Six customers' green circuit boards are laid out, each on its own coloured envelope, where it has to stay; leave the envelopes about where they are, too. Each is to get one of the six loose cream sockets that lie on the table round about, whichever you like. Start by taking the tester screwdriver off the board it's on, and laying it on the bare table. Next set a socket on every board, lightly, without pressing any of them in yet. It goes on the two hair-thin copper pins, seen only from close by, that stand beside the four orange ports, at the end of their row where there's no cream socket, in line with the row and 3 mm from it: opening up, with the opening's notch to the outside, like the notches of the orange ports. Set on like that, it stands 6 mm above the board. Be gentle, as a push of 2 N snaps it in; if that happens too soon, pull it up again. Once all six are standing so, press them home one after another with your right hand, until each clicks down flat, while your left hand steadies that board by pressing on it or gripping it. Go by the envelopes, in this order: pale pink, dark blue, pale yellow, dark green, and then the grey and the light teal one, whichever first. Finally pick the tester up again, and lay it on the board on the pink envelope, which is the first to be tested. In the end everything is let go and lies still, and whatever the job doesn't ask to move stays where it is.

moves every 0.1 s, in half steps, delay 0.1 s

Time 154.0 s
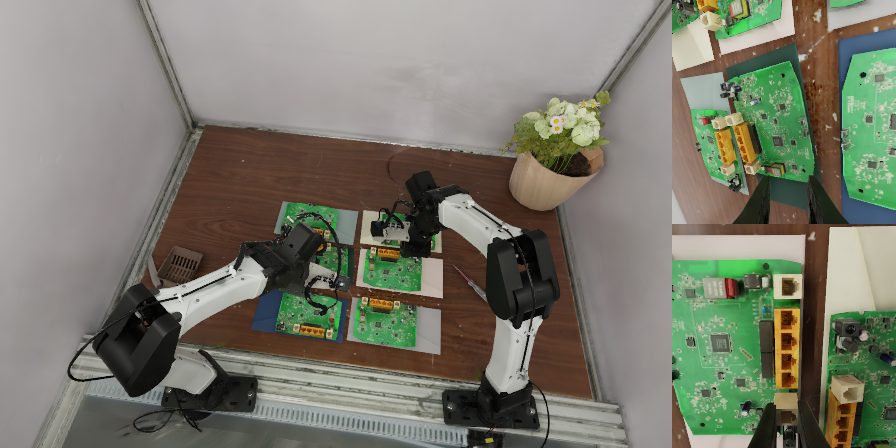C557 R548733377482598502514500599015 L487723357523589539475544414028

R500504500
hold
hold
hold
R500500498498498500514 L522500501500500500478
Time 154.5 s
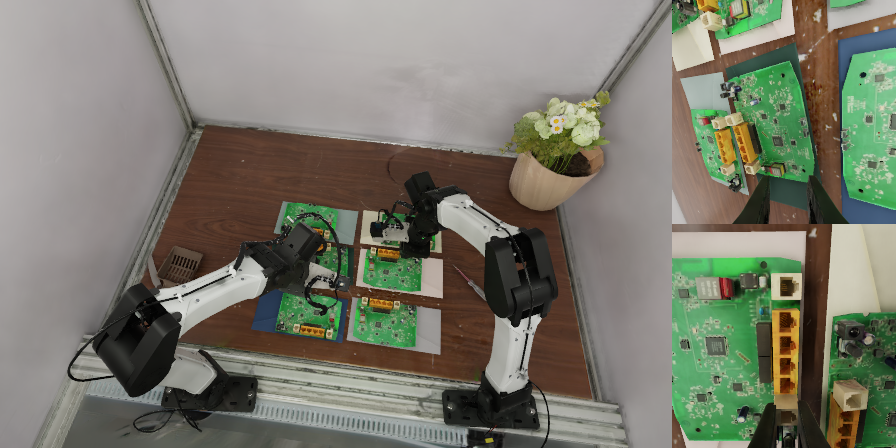C557 R547734378482598502514501599015 L487723357523589539475544414028

R500500500500498500514 L545498505500500500478
R500492500500498500509 L572496511500500500490
R500484500 L589490515
R500478502 L585490516
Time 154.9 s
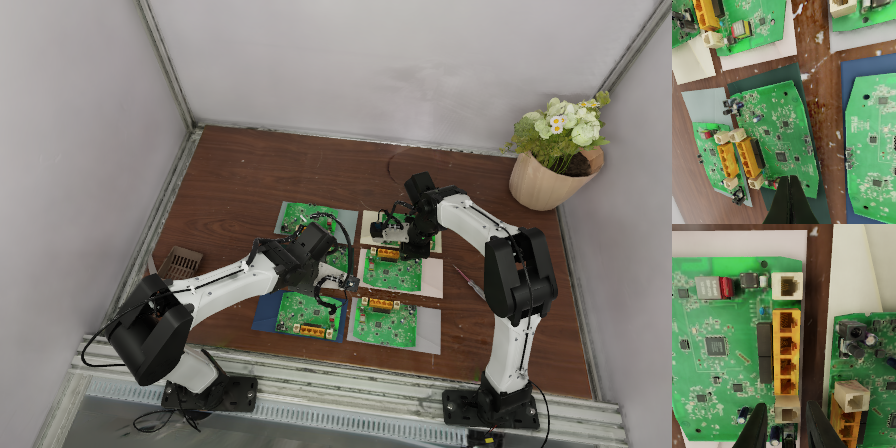C557 R548734377483598501514502599028 L496724358524590538472543414003

R499472504501500496500 L580492514502492500500
R497466506501500494500 L580496512502492500500
R499466506501500490500 L582496512502492502500
R504474503501500490500 L558498509500492502500
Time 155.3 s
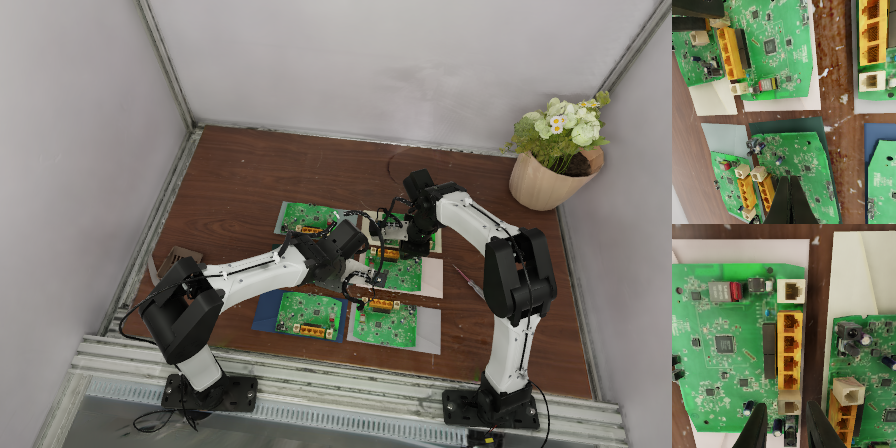C557 R546731378483599501513501599028 L511723360525589538473544415003

R510488503500502486500 L553512508500492502500
R512496501498504482500 L551524508500494502500
R510496503498504480500 L557532507500494504500
R509494505500504482500 L553530506
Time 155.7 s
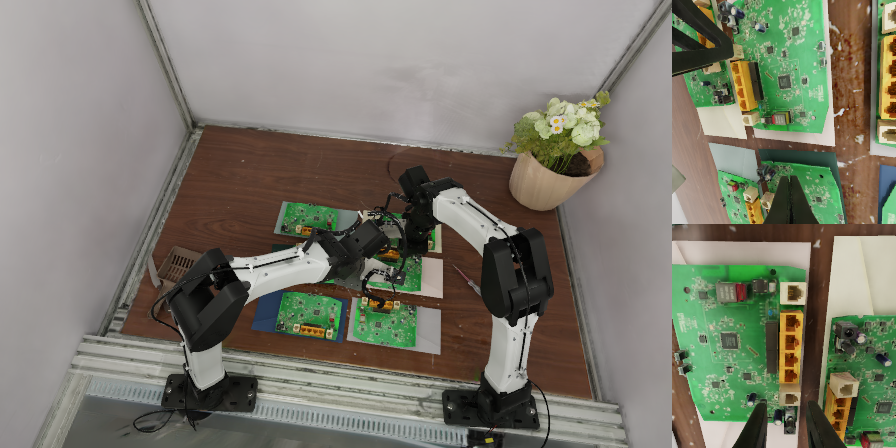C557 R546730377488599500512502599028 L519725362524589538473544414003

R511494505500504484500 L537526506
R513494504500504486500 L523524507504496498500
R511496507500504486500 L517522508504496498500
R509494505503504488500 L515524506
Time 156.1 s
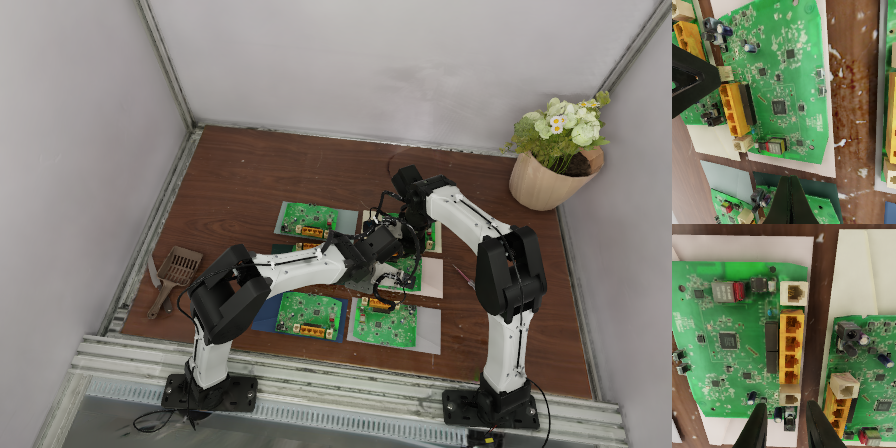C557 R546730377495600498512502599028 L524730362523590538473543414003

R509494505503504488500 L510526503
R509494505503504490500 L508526501
R509494507501504490500 L508528499
R509494507501504490500 L506532497
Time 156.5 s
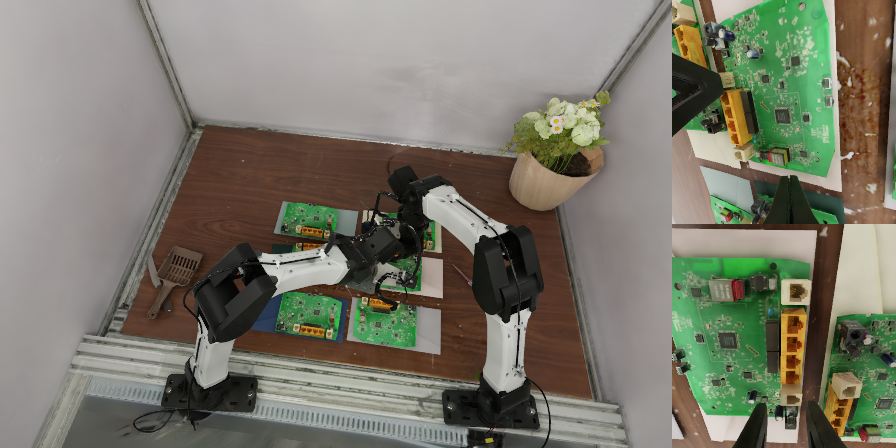C557 R546730377498600498512502599028 L525732363524589538474544414003

R509494507501502492500 L503532496
R509492505503502494500 L501526496
R509492505503502494500 L501518496
R507492505 L501514496
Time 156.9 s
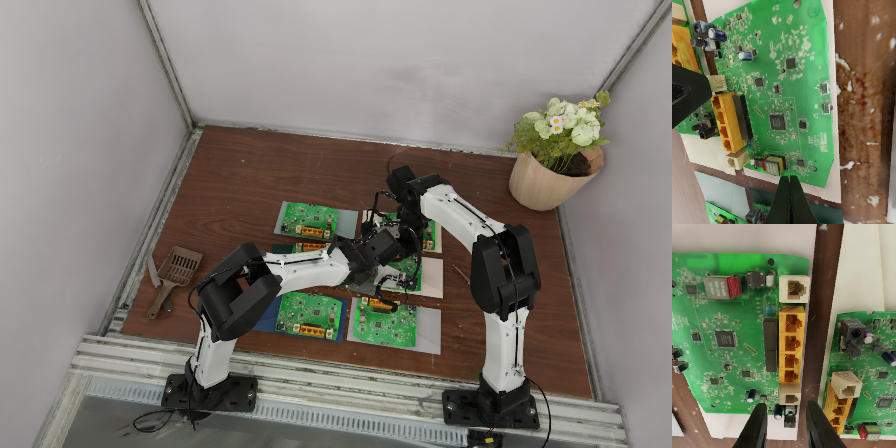C557 R547730377501600498513502599028 L525734363524589538474544414003

R503494506 L501514496
R500496504 L500514496
L498510498
L498504500
